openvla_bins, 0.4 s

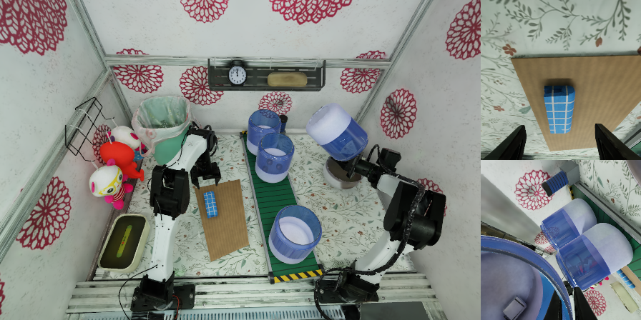R 385 -13 914, -74 -40 54, -22 91 36, 10. L -138 103 942, 3 77 64, 97 -17 15, 69. Camera 888, 2 -62 -78

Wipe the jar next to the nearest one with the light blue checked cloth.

77 137 93 164 164 55 0 128 128 128 128 128 128 193
